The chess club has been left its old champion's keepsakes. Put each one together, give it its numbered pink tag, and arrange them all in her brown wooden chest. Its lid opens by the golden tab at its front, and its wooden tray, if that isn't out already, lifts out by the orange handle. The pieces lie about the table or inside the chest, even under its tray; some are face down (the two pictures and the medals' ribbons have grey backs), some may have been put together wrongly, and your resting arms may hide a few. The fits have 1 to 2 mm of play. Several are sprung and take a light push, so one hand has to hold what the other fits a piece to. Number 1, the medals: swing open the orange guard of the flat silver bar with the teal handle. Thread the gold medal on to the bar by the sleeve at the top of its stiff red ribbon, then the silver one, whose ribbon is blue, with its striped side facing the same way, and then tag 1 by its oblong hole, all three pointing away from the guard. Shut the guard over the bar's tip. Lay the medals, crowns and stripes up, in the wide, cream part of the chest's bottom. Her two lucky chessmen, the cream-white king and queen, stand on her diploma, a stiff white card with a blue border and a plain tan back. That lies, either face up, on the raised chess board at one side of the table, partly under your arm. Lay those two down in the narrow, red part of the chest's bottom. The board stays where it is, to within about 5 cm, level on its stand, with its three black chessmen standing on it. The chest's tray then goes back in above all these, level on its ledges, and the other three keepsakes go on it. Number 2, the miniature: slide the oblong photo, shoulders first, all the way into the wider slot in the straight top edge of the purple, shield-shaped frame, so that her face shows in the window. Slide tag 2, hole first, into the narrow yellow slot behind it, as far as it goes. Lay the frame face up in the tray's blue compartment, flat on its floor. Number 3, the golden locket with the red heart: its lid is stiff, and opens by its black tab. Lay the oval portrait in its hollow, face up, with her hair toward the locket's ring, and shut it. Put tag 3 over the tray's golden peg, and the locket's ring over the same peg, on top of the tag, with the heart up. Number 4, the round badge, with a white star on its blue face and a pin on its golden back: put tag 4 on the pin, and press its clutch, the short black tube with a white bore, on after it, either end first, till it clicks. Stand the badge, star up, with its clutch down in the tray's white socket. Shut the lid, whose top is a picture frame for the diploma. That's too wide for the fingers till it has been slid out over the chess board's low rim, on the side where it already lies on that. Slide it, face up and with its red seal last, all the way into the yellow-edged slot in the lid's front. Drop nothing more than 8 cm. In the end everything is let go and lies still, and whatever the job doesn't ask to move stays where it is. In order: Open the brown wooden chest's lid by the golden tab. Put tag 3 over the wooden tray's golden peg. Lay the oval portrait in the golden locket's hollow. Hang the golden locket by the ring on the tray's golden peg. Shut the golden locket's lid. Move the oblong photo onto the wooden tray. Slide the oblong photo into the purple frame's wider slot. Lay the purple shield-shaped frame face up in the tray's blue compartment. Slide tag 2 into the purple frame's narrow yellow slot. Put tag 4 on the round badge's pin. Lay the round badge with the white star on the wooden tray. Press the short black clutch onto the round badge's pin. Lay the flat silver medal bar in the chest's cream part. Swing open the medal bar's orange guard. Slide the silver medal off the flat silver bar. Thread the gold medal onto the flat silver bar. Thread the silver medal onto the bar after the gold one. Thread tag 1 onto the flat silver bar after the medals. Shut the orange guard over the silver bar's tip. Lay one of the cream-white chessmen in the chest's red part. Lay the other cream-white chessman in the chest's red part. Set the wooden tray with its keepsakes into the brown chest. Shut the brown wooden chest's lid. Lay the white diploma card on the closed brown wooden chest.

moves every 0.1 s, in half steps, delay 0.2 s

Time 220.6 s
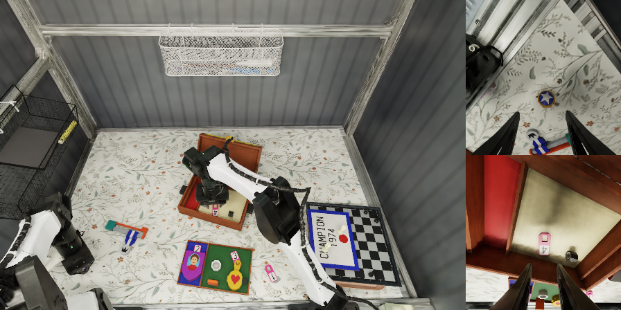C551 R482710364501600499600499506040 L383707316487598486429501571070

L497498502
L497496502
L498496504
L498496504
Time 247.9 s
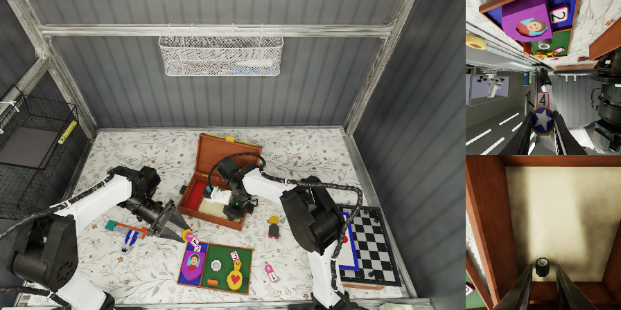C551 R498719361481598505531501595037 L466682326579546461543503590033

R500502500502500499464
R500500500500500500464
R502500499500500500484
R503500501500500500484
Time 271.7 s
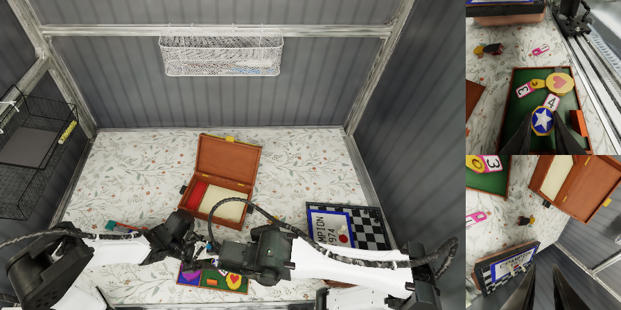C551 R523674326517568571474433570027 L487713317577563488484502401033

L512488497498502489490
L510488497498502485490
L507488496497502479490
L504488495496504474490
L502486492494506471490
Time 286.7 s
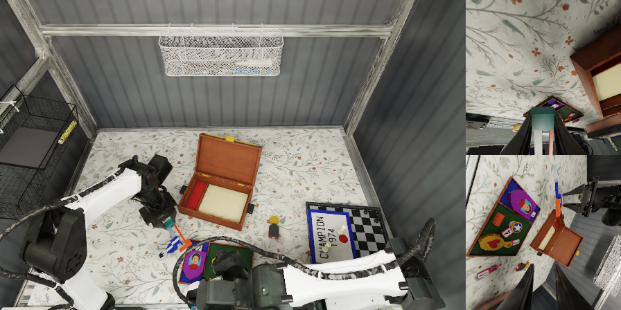C551 R491678310467567567462426556032 L450704345522596486582490557031

L588492487489526478490
L590492486488526477490
L586492488489526478490
L584494485488524479490
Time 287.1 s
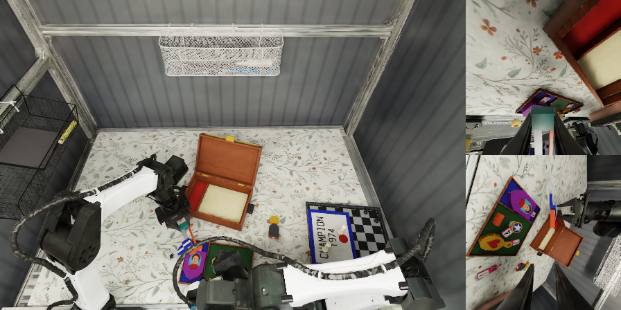C551 R491678310467567567462426556032 L462705344527593477588485546031

L575494486489522481490
L569492487490520483490
L558490489491516485490
L549488489492514486490
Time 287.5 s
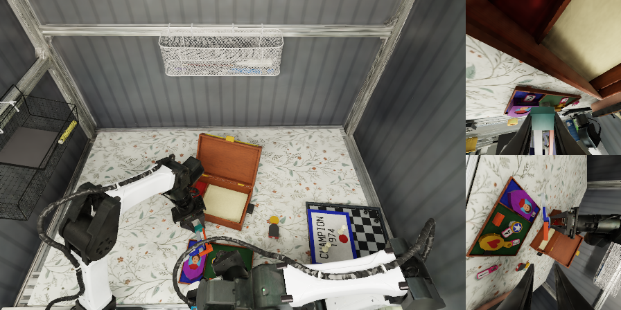C551 R491678310467567567462426556032 L474707342531590469591481535031

R499504505 L532486491494508490490
R496508509 L521484492494504494490
R494512513 L514484492495502496490
R490510515 L513484495495502496490
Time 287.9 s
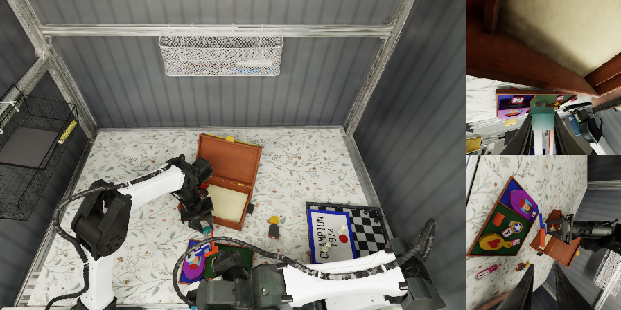C551 R491679310467567567462426555032 L478708341533588466592478531031

R487512517 L513486495497502495490
R486512515 L513486495
R487512513 L510488494
R489510509 L507492496
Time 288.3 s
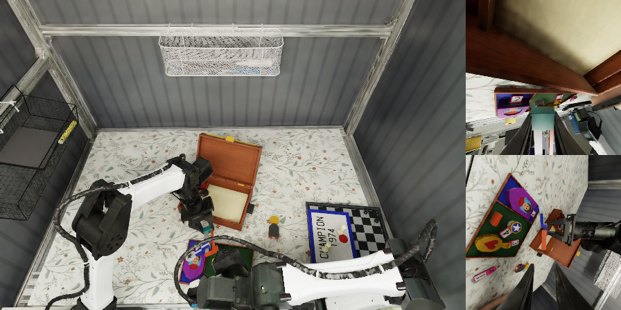C551 R490680312467566567462426555032 L479707341533588465592477531031

R491506505 L503494498
R492504502
R493506504
R495504503
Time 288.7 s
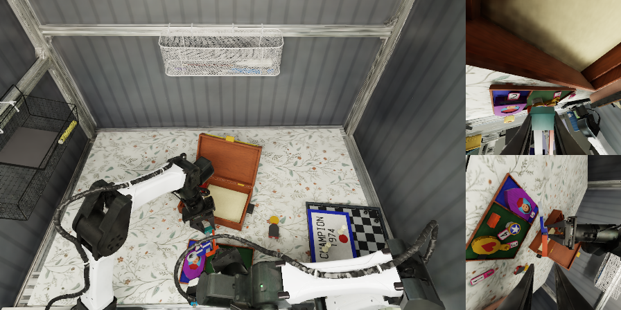C551 R490681313467566567462425555032 L480706341534587464592476531031

R497502502
hold
hold
hold
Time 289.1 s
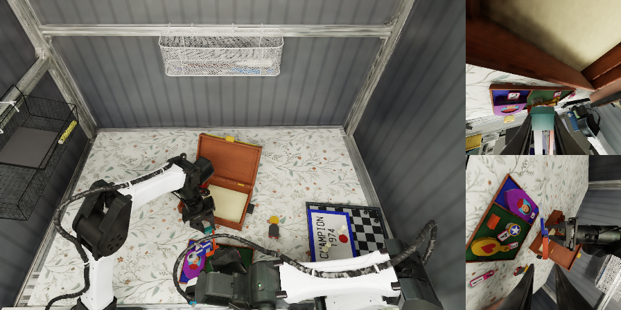C551 R489682313467567567462426555032 L480706341534587464592476531031

hold
R498504508504502500500
R496508516511504498500
R494514522511504498500
R496514525509504499500
R496508525508502502500
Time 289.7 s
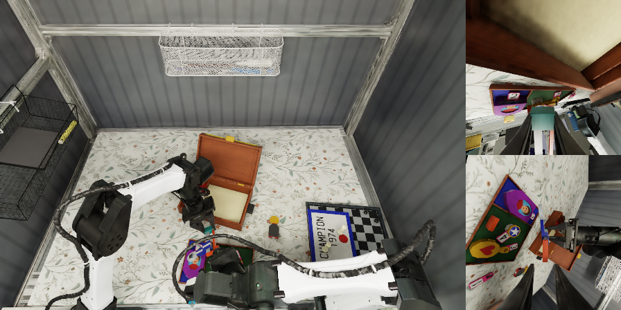C551 R488684314467566567462426555032 L480706341534587464592476531031

R495500519508502502500
R493500516505500501500
R492502514
R496506516
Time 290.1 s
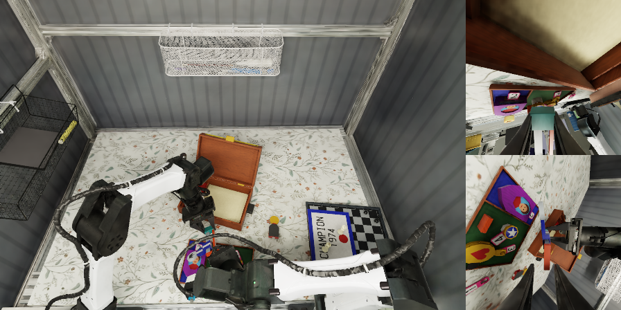C551 R487685317468565569462425554032 L480706341534587464592476531031

R495510515
R496508509
R496506505
hold
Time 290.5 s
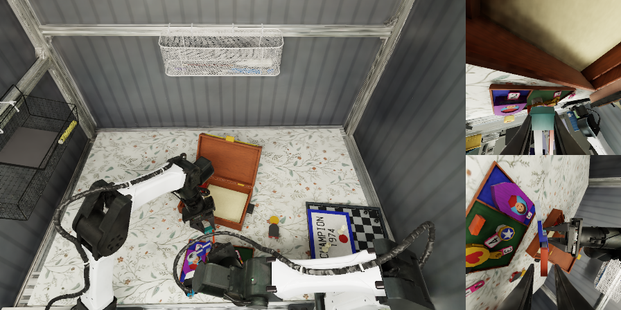C551 R487686319468564570462424553032 L480706341534587464592476531031

hold
hold
R500502500500500500495
R503502501500500500495
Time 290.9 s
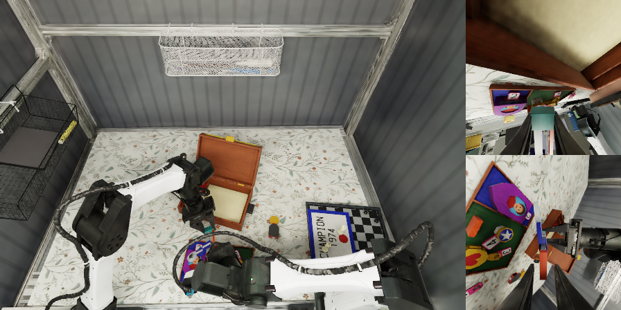C551 R486686319468564570463424553032 L480706341534587464592476531031

R501502502500500500490
R500500500500500500490
R500498500500500500490
R500498500501500502490
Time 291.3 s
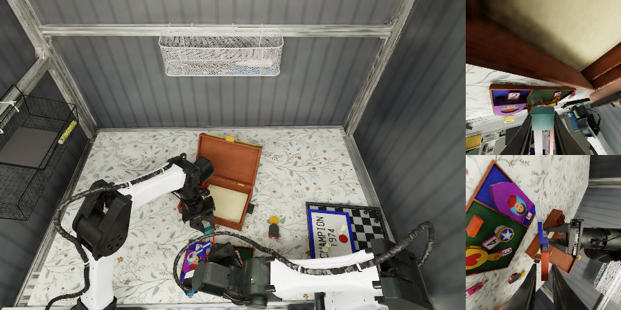C551 R487687319468564570462424553020 L480706341534587464592476531031

R500498500501500502492
R500498500501500502494
R500498500500500500495
R502498499500500500495
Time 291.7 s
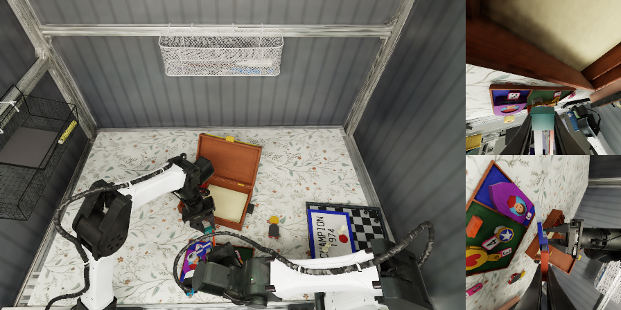C551 R486687320468564570463424553009 L480706341534587464592476531031

R502498499500500500495
R500498500500500500505
hold
hold
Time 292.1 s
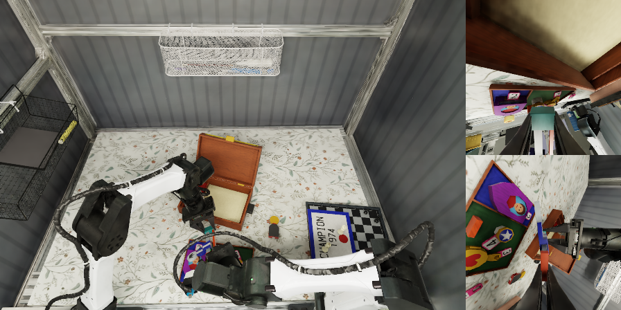C551 R486687320468564570463424553009 L480706341534587464592476531031

hold
R508496502498494504500
R515496505493486509500
R527494510489476516500
R530494512484468521500
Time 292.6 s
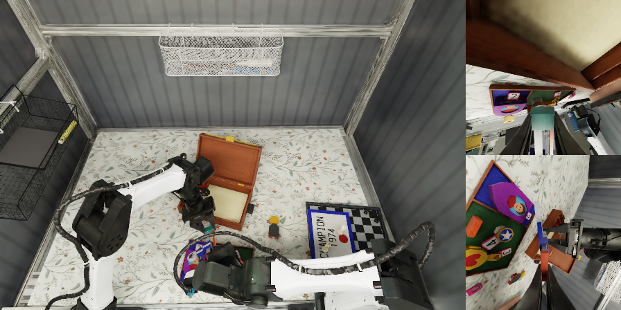C551 R487687320465564569462424552009 L480706341534587464592476530031

R531496517484466524500
R527496519484464524500 L495500499
R522498517485466523500 L494500497
R516500516489470521500 L494500497
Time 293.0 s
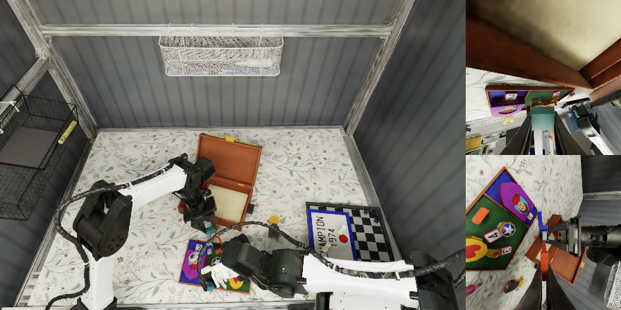C551 R493686322447565555463424553009 L481706341535587465592475530031

R512500512490474518500 L494500497
R504500507494482513500 L494500497
R503498505494484510500 L495500496
R504500507494484510500 L495500496
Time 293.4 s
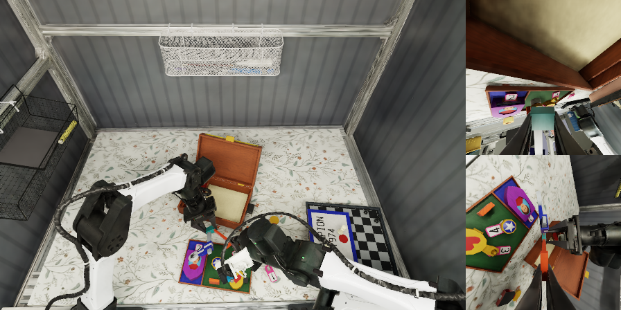C551 R497686325435562544463424553009 L481706341535587465592475530031

R508500509494482513500
R508500509494482513500
R507500508495484512500
R502500503497490506500
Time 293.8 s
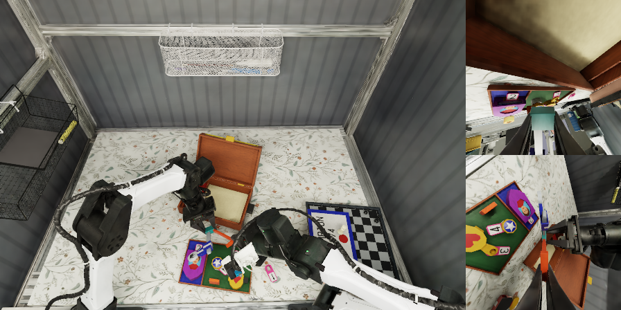C551 R498687327429560536463424553009 L480706341534587464592476530031

R498498501499494505500
hold
hold
hold
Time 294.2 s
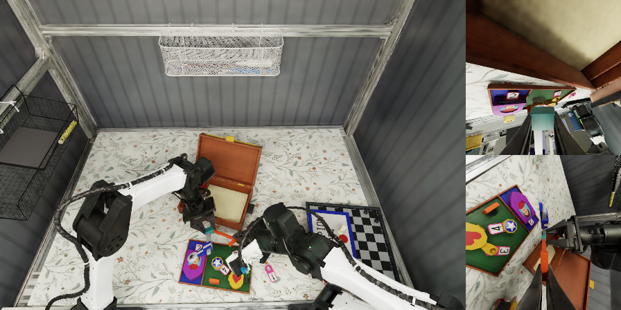C551 R499686327426559533463424553009 L480706340534587464592476530031

hold
hold
hold
hold
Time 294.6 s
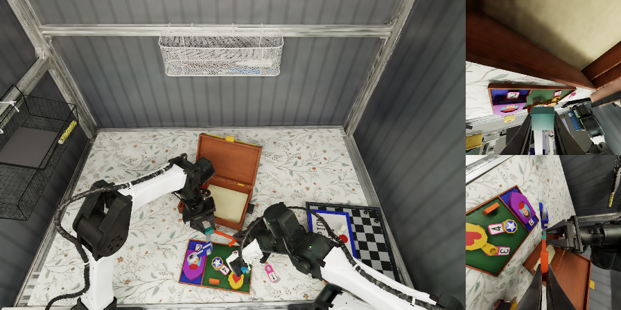C551 R499687327426559532463424553009 L480706340534587464592476530031

hold
R498498501500500500538
R498498501500500500538
R500498500500500500523
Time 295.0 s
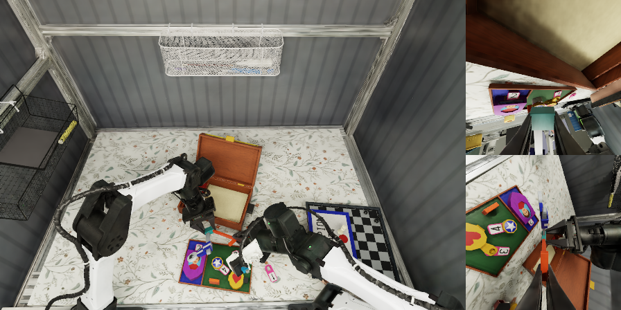C551 R499687327425558532463424553024 L480706340534587464592477530031

hold
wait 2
R510490497
R520484491
R529476485
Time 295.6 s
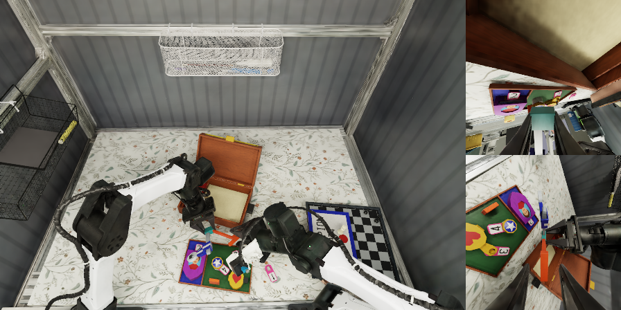C551 R499687328426558533463424553046 L480706340534587464592477530031

R530474480
R521484481 L501490490508500493490
R510490485496496498500 L501478478517500485490
R502494487496496498500 L499460463528500476490
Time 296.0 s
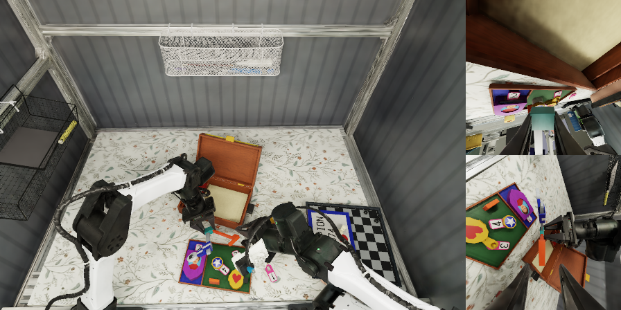C551 R504684327426557535465422552046 L480706340534587464592476530031

R499492491 L505444462537500469490
R489480493493492509500 L514438464543502463490
R479472496491486517500 L518442468544502460490
R467462499486480527500 L518446475544502460490
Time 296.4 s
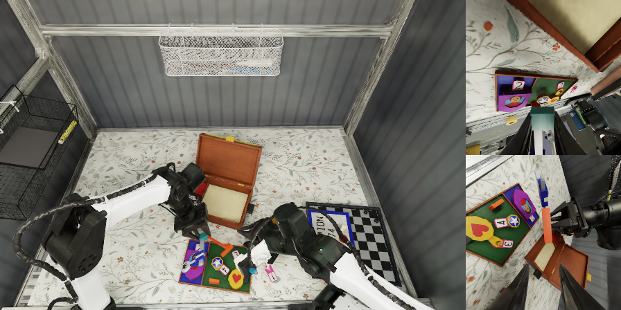C551 R504684326426558533464423553046 L476699332543587477589462525031

R457456502484474535500 L520446479544500460490
R447444501483470542500 L521442485544500457490
R443434499483468550500 L522440489546500456490
R442430497482468552500 L520438495547500458490
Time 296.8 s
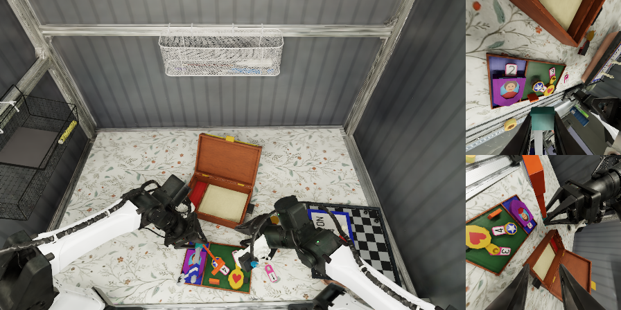C551 R500682327417552522468425557046 L475692323558581492581444514031

R444428496482468552500 L522434501549500457490
R447426497481468551500 L523430507550500459490
R448426498481468551500 L522428513550500459490
R464438498486476539500 L520424518551500456490
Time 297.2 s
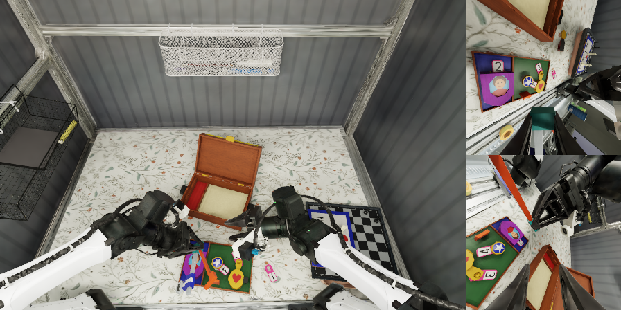C551 R492676328406534506477424561046 L475685319571570507570428501031

R479450496493484527500 L519424521551500456490
R491462493498490515500 L518418527552502455490
R497476495498494508500 L518412531555502456490
R498486497496496505500 L519408535559502454490
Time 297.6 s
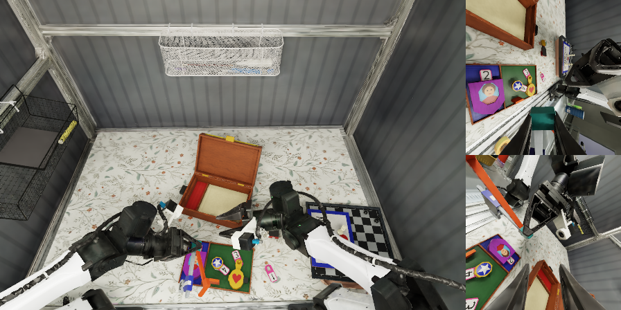C551 R488670328402519497483424563046 L474678318582555519557419486031

R499490498 L515404537559504451490
R499492498 L515398540561504450490
R498496501 L513392541564506451490
L513384541565508450490
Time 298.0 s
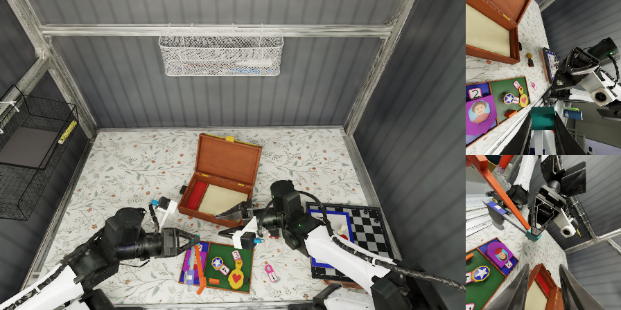C551 R488668328402517495483424563046 L474672322589536528544415471031

L510380541567508449490
L509376539570508449490
L506380538570508449490
L504394523559508458490
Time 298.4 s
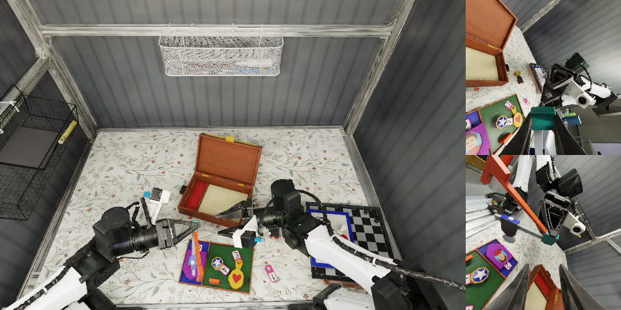C551 R487668328402517494484424563046 L474663329593514533529416454031

L500394516557508459490
L499394510555508463490
L495398512555506463490
L494414506544504469490
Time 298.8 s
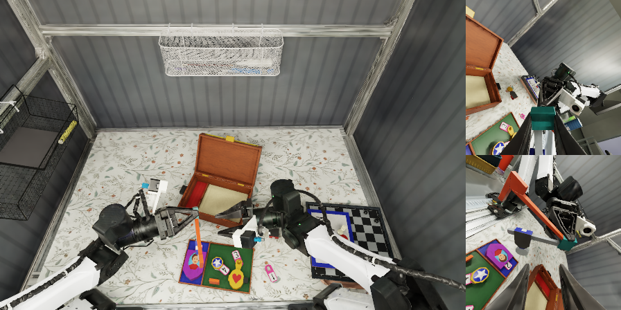C551 R487668328402517494483425564046 L475657334595496532517421440031

R493502500 L494424494539502475490
R486504499 L493434488533502481490
R481504500 L494446490526500485490
R478502499 L495458491521500488490
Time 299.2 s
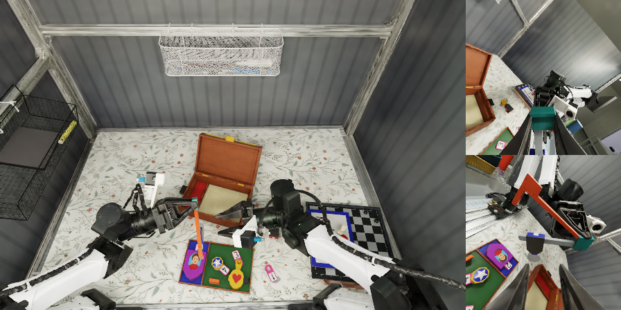C551 R487669328402517494483425564046 L475652336594485529510427432031

R478498499 L494462494519500489490
R478498502 L495466496517500490490
R481496504 L496472498514498492490
R488496503 L498480497510498494490
